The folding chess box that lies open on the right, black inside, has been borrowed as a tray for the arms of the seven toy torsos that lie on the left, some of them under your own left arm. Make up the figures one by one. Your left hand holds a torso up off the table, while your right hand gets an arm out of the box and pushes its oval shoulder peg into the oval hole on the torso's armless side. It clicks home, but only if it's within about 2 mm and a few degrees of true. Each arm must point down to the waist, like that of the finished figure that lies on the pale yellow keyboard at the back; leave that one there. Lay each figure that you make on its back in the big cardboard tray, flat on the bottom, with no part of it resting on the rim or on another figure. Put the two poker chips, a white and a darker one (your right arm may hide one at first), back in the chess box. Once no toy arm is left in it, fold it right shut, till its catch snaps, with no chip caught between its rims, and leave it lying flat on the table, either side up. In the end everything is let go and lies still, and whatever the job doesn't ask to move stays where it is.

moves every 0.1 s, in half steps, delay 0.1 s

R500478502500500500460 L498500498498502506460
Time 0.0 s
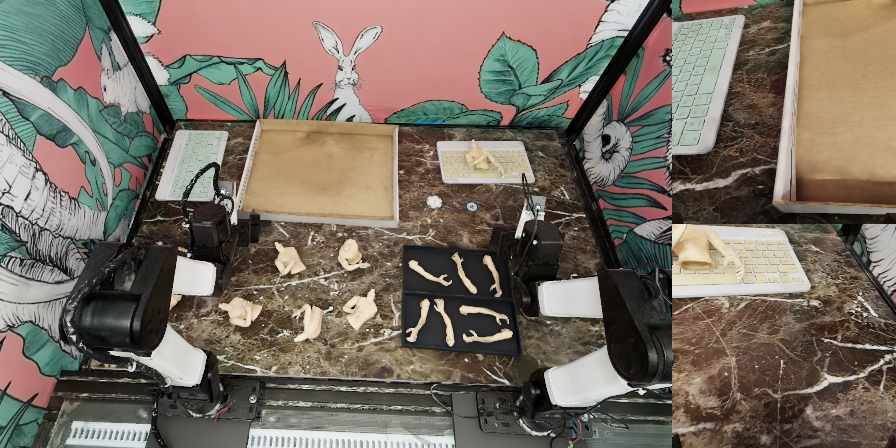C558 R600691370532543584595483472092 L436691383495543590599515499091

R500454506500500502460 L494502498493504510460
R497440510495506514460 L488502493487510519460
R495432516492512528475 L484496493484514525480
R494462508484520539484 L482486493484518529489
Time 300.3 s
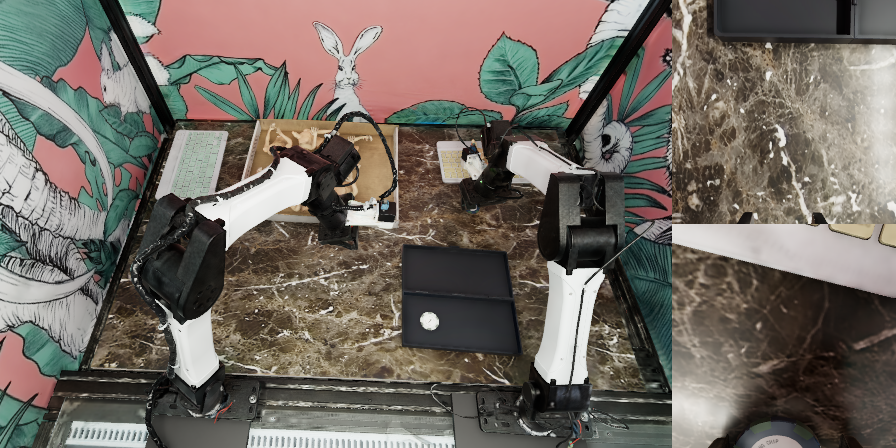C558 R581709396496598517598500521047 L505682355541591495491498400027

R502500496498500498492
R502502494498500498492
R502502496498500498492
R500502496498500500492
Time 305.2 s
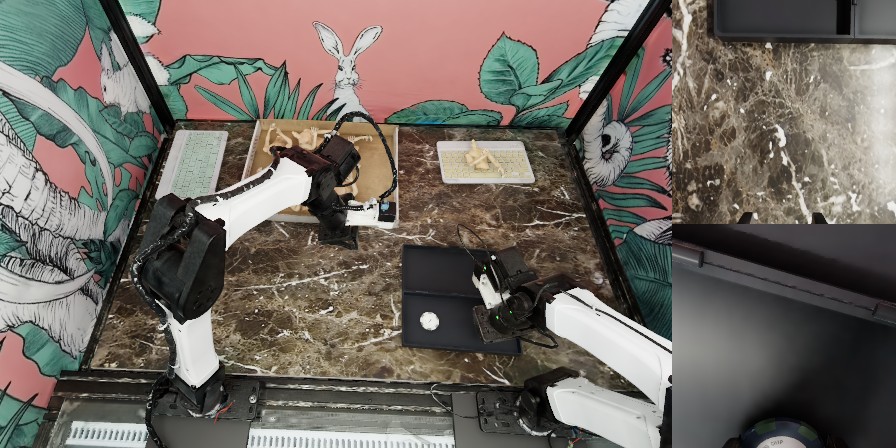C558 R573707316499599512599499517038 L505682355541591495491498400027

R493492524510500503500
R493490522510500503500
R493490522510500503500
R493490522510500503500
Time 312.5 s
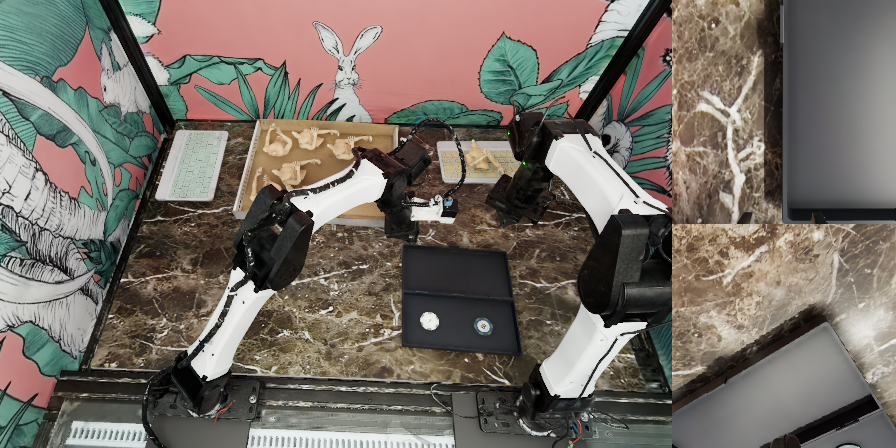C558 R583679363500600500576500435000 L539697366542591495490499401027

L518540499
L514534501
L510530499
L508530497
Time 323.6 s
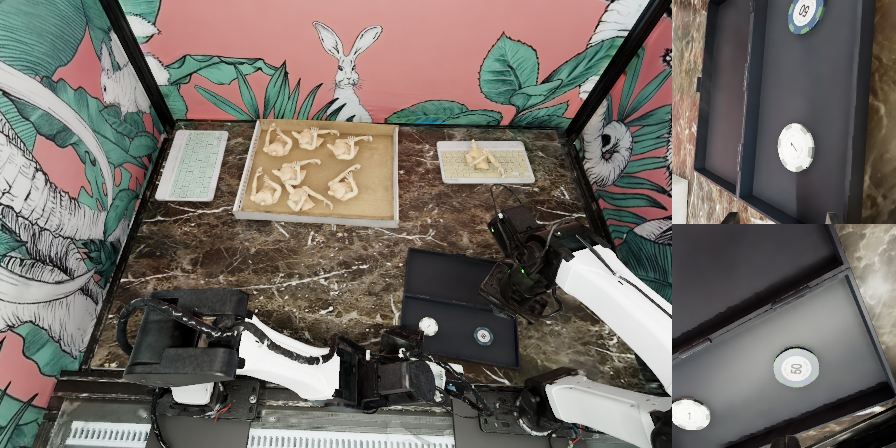C558 R572686318499600501576501436000 L534693306559558556493573432040

R498502496 L481496485482502503500
R498502496 L481494487482502501500
L485494487482502501500
L489496487486502499500
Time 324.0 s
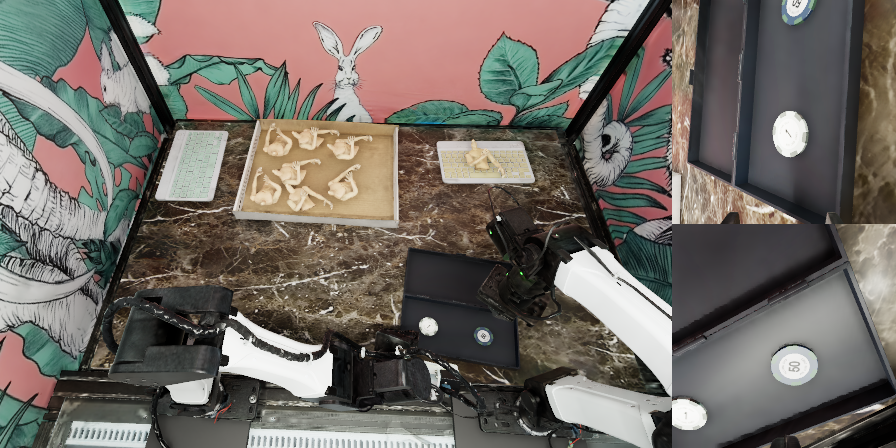C558 R571687318499600500576500435000 L532692306558561554492570429040

L493500488488504499500
L495502488488504499500
L497500488488504499500
L499496488490502497500
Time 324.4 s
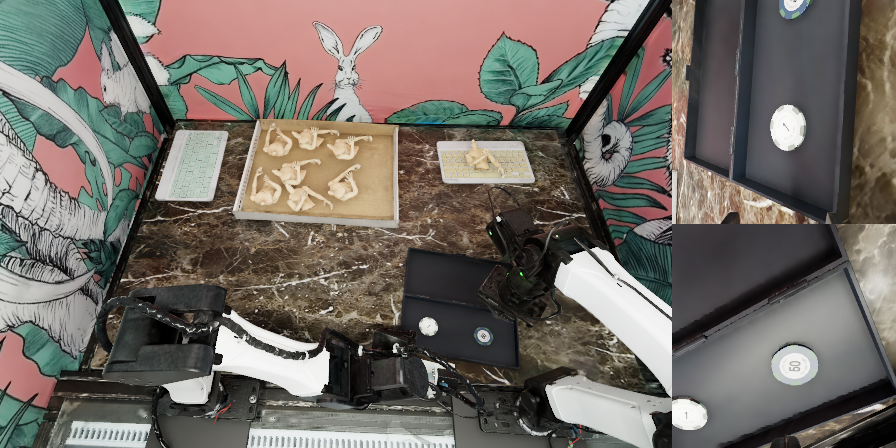C558 R571687318499600500576501435000 L531692306557563553492568428040

L501496490492502498500
L501498492494502498500
L500500494
hold
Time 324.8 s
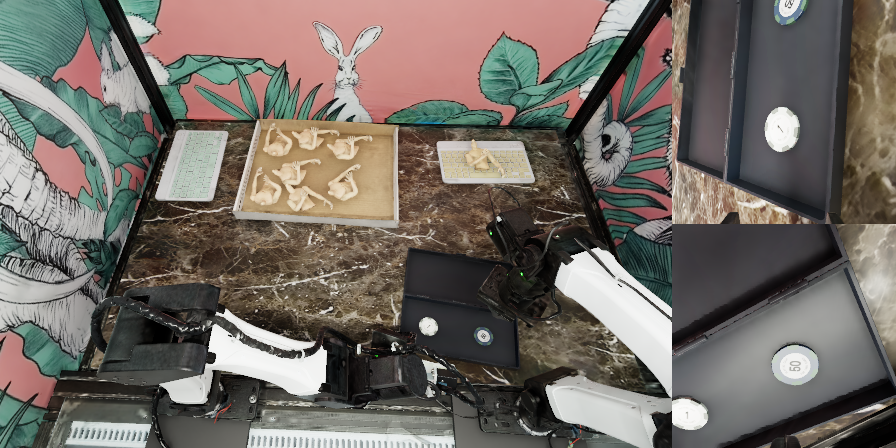C558 R571687318499600500576501435000 L531692305559564550492566425040

hold
hold
hold
R503492518 L504480504500500502495
R506484538500502500500 L510458507500500504495
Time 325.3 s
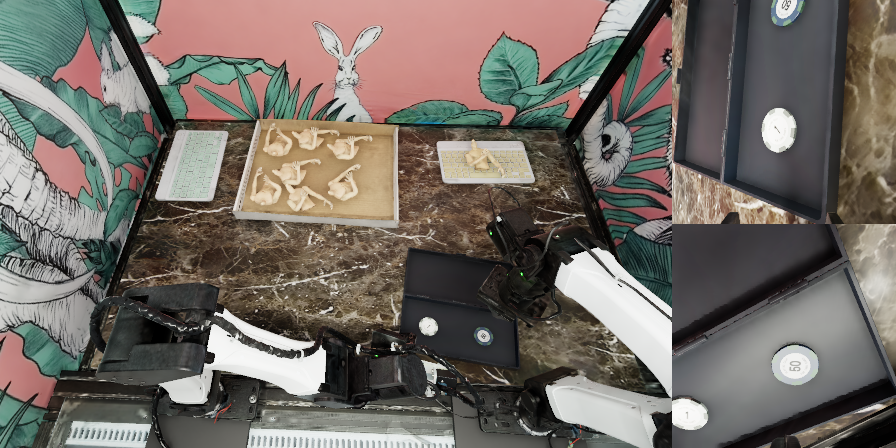C558 R571687318499600500576501435000 L531692304559564549491565425039

R512474565500504500500 L530456530491502509492
R517468583502504500500 L553458551485502513492
R519470583500502500500 L558478564481504521493
R523476578500500498500 L550514561476510529500
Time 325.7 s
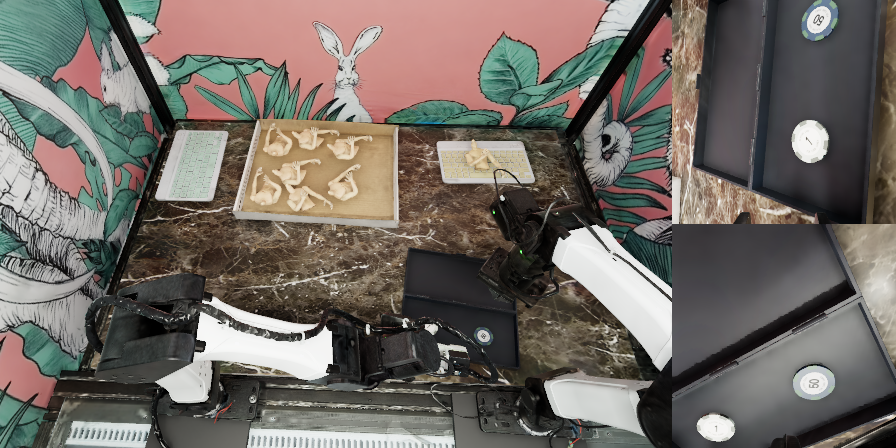C558 R573683327499600501573501432000 L536683311557567547493561421029

R527480574498500498500 L539540557472514532500
R533480574 L532546558470516532500
R527486552 L524534536477514523500
R531490550498498500500 L522528537475516518500
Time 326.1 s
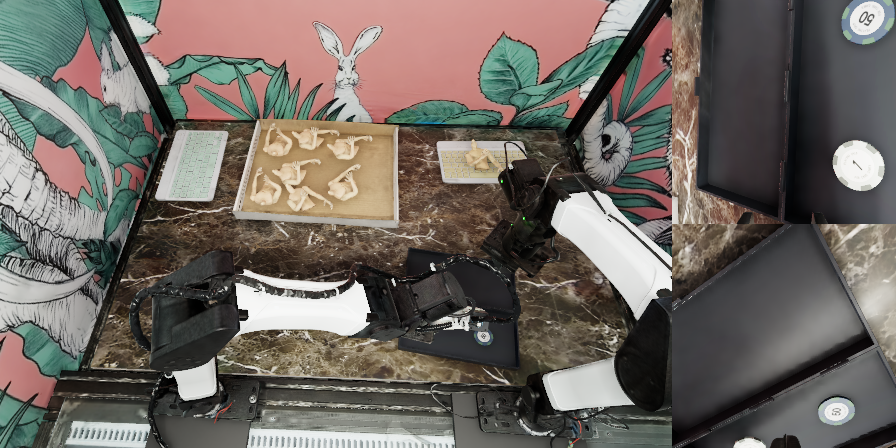C558 R576681340499600502571502430000 L542685323549578539487550414027

R535494550496500500500 L517528545473514516500
R544492567 L526530562469514514500
R531496552 L517528549475510512500
R530498540496498500500 L509530545473512510500
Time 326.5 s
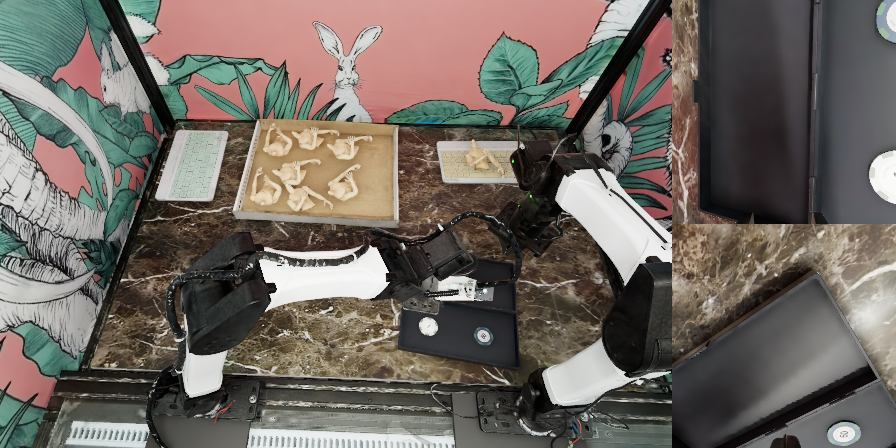C558 R581680349500600502570502428000 L545687334546585528484538409027

R530500536 L503528546469514508500
R537500544498500500500 L510528561466514506500
R530502534 L505526550474510504500
R517502517 L495528548472510502500
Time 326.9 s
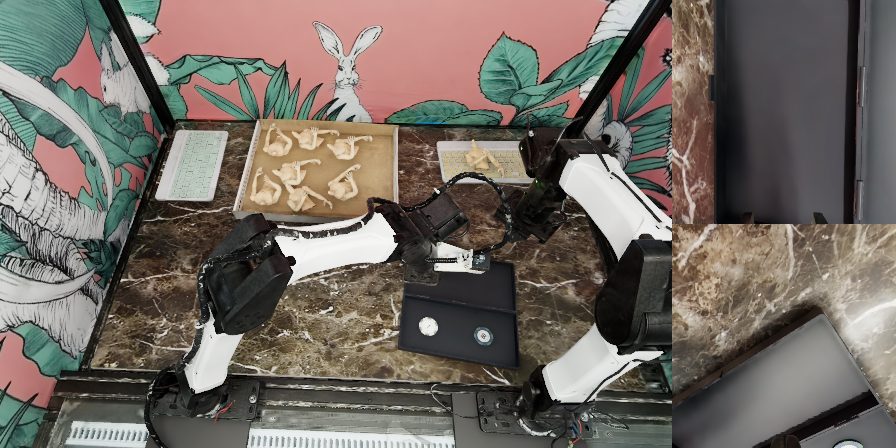C558 R585680355500600502569501427000 L546688345545588517483526405027

R507500508 L490528539470512502500
R506498506 L497524542468512498500
R506498506 L493524544472510498500
R506498506 L493524522478510501500
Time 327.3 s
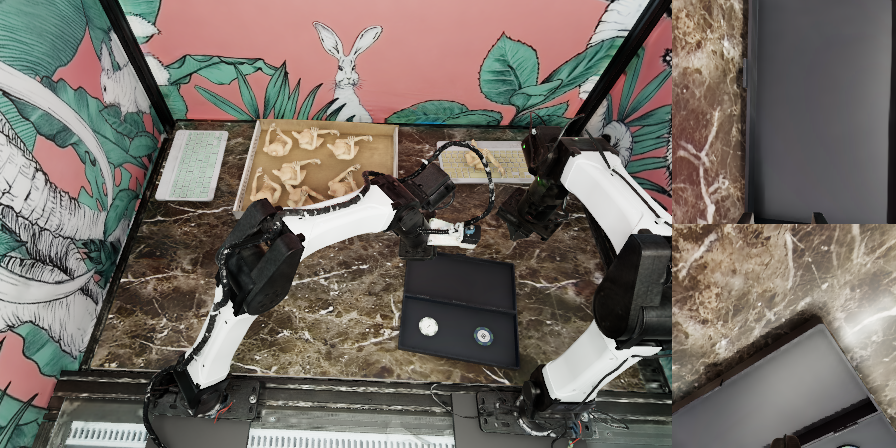C558 R586680356500600502569501428000 L545689354546589506483515403027

R506500504 L496522508480510499500
R504502500 L498520506482510499500
L499520508484510497500
L499520514484508497500
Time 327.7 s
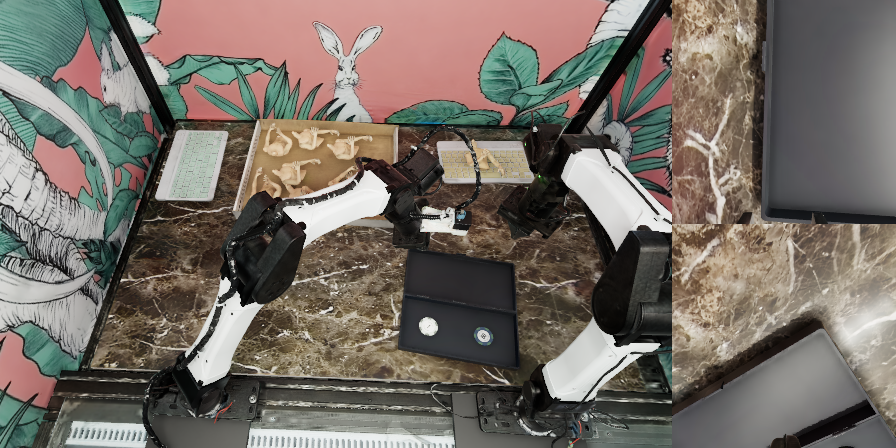C558 R587680356500600501570501428000 L543689358547588499483508402027

L495522516486506497500
L497520512486506497500
L499520508488508497500
L501520508488508497500
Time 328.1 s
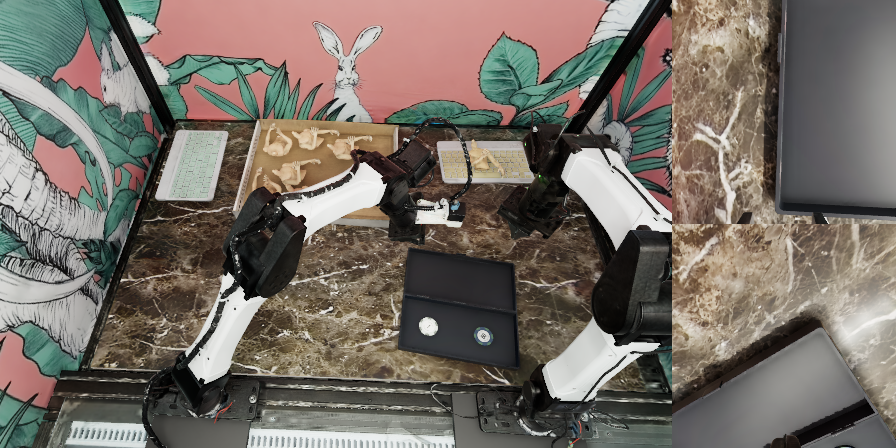C558 R587680356500600501570501429000 L542690362548587496484505401027

L502520506490508499500
L502520502490508499500
L504520498492506499500
L504520494492506499500
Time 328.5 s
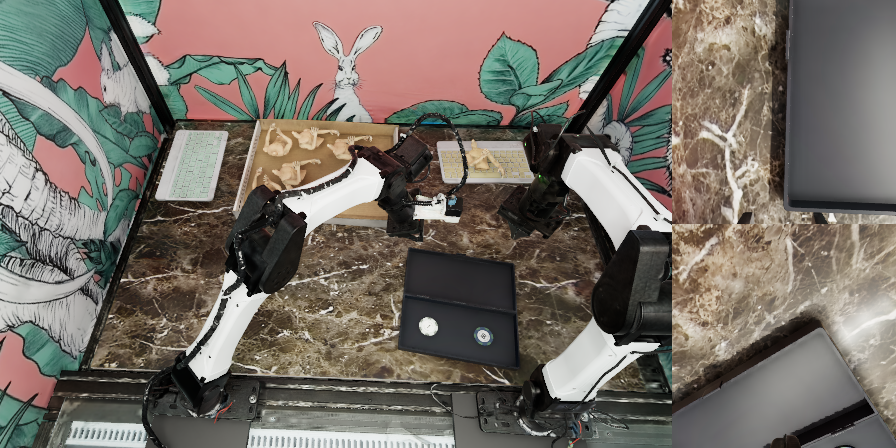C558 R587680356500600501570501428000 L541690364549587494483502401027

L504520496494506500500
L504520496494506500500
L504520496494506500500
L504518496496506502500
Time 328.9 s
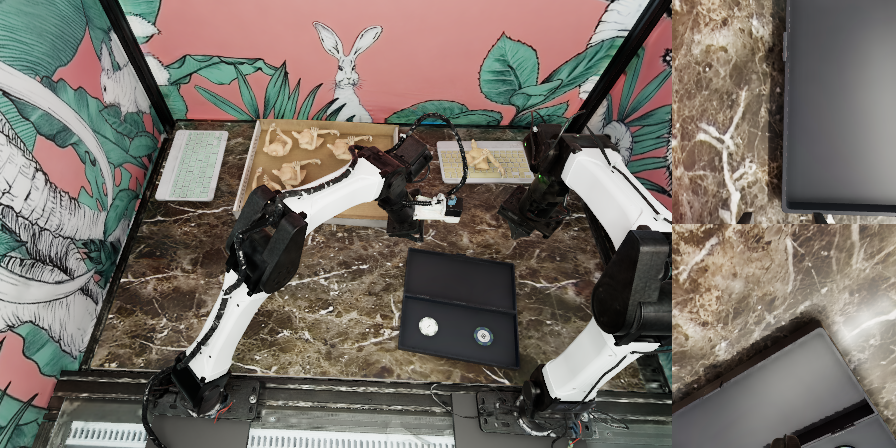C558 R587680356500600501570501428000 L542690363549587492482501402027

L502512498
hold
hold
hold
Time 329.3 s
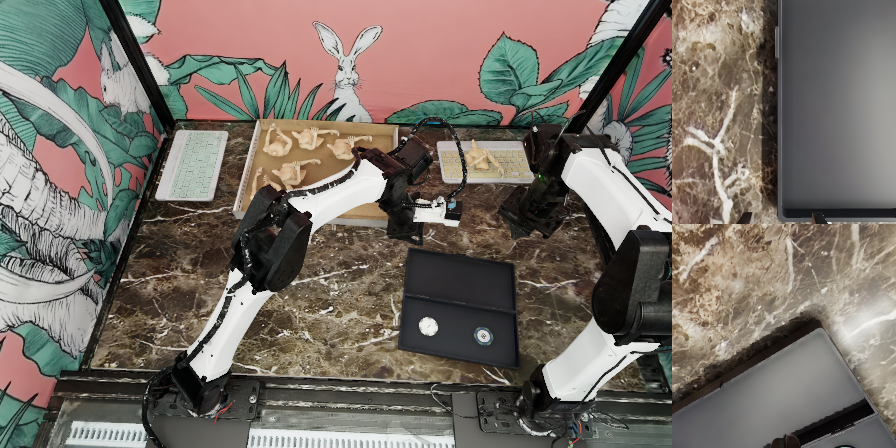C558 R587680356500600501570501428000 L542693363548587490480500402027

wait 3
L508512501
L516526499
L526544496
L532554496
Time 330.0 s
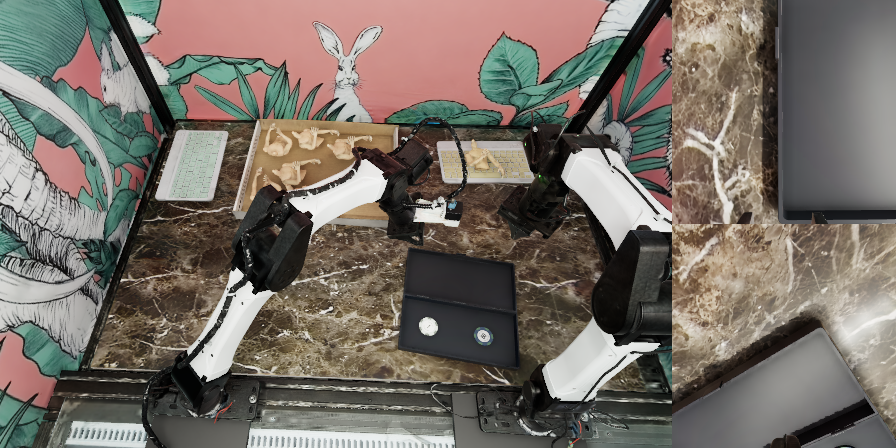C558 R587680356500600501570501428000 L542694363548587490480499402027

L534552496
L534544496
L528534498
L524526502502496496500
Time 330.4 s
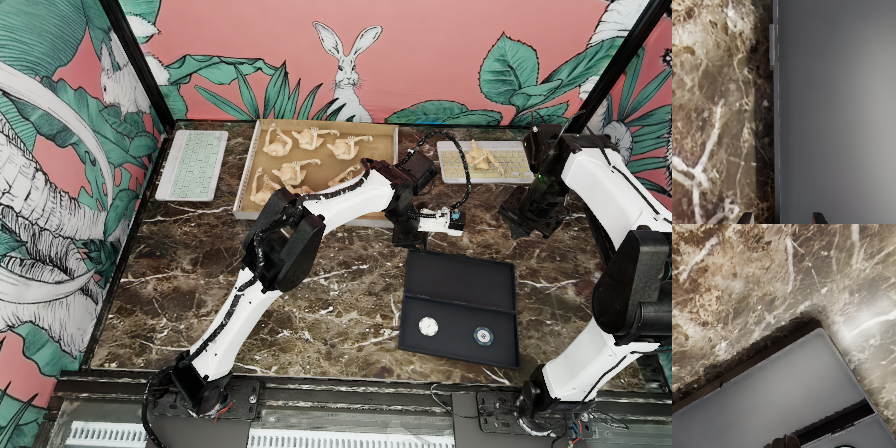C558 R587680356500600501570501428000 L546702362548587488479498402027

L522520503502494496500
L520520501
L518524497
L516528495
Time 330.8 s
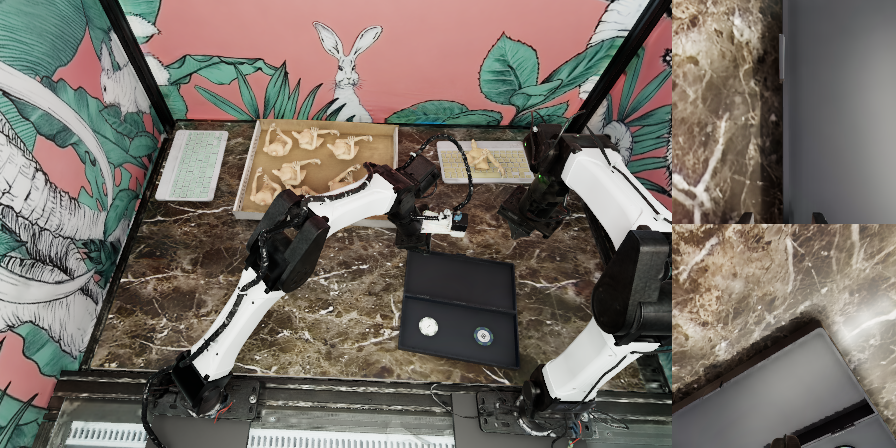C558 R587680356500600501570501428000 L548704363549586489480499402027

L516528495
L512522497
L510516497
L508508499
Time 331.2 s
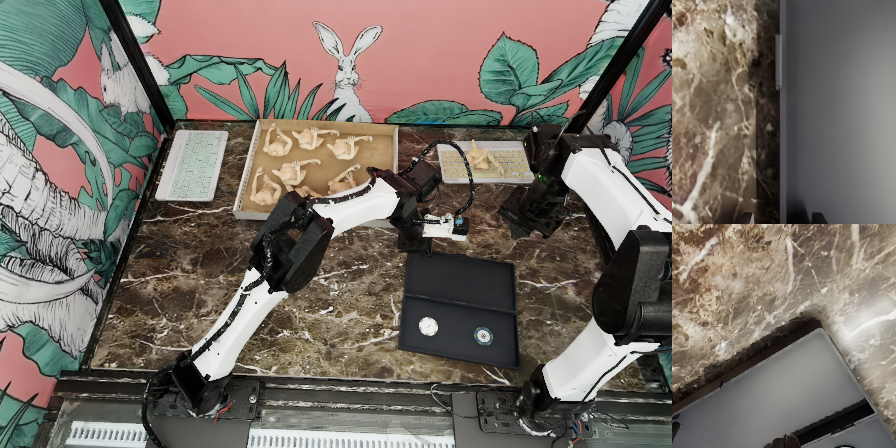C558 R587680356500600501570501428000 L549706362549586489480499402027

L508506499
L508506499
L506506498
L504506498
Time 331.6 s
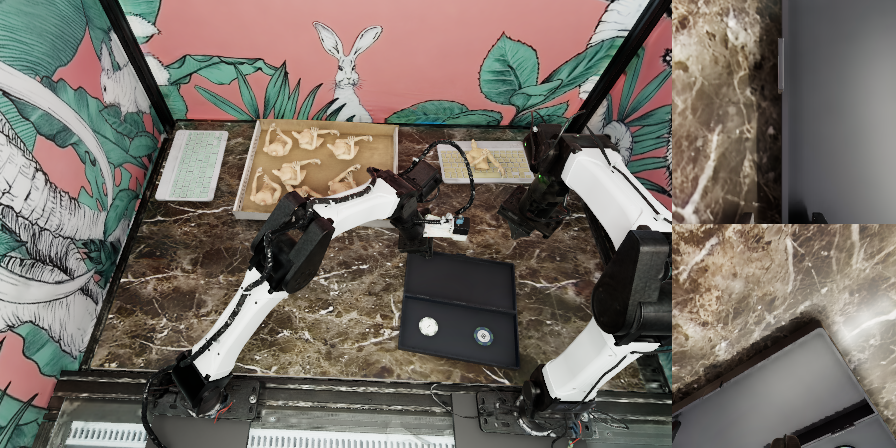C558 R587680356500600501570501428000 L550706362550586489480499402027

L502508498
L498508500
L494510502
L494510500
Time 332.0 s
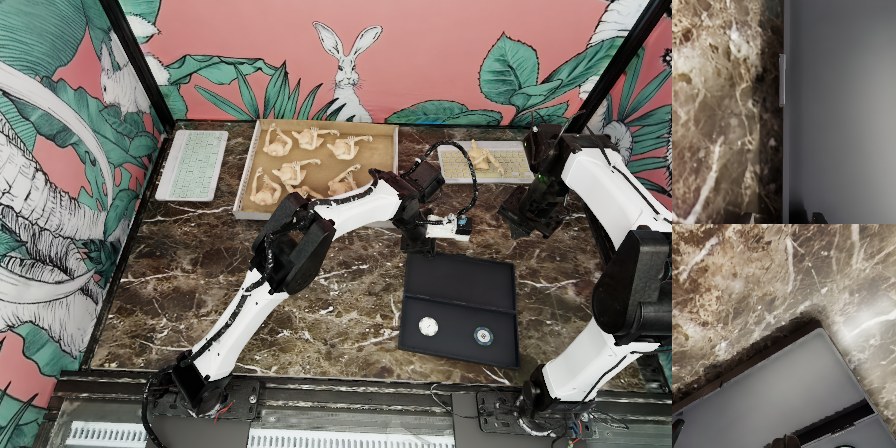C558 R587680356500600501570501428000 L551706362551586490481500402027

L494508498
L496506500
hold
hold
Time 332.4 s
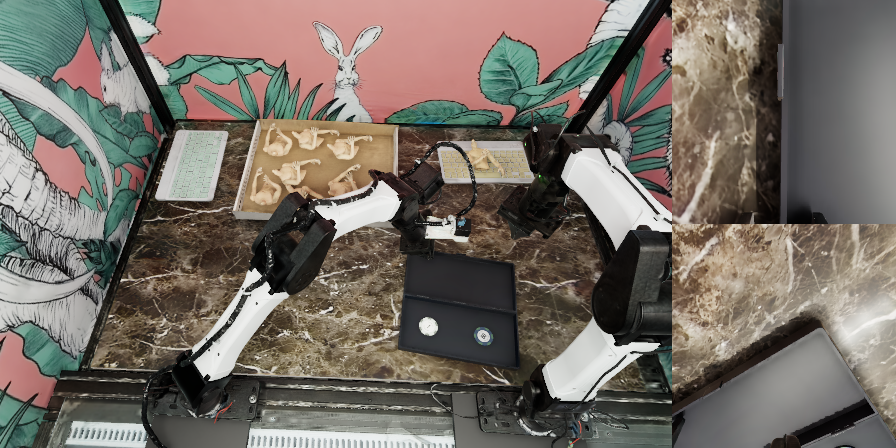C558 R587680356500600501570501428000 L550707362550586490481500402027

hold
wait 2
L500498500500502500495
L500498500500502500495
L500498500500502500492
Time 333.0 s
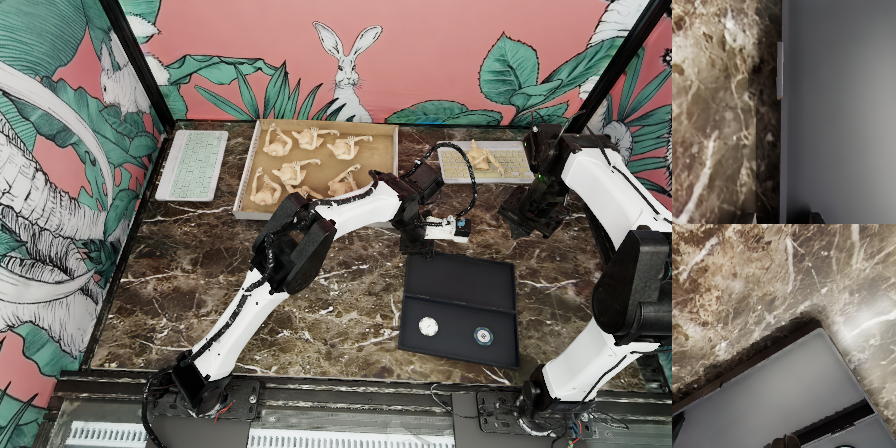C558 R587680356500600501570501428000 L550708362549586490481499402024

L500496500500500500492
L500496500500500500492
L500496500500500500493
L500496500500500500494
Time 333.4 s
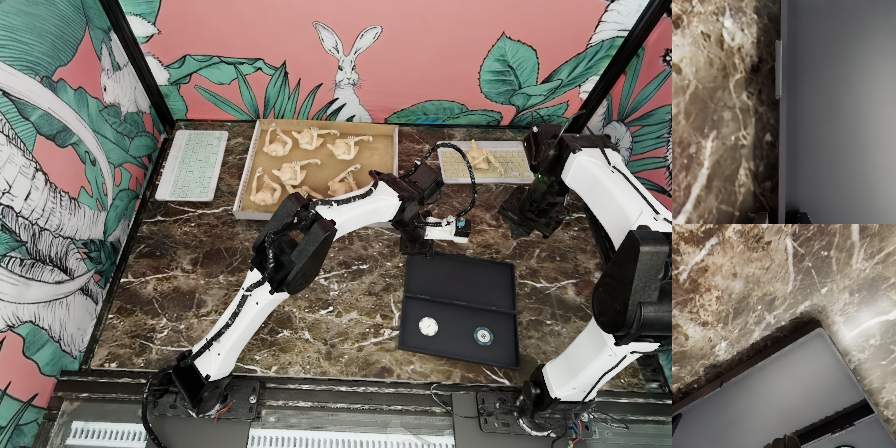C558 R587680356500600501570501428000 L550708362549586490481499402013

L500496502502500500495
L502496502502500500495
L502496502502500500495
L500496502
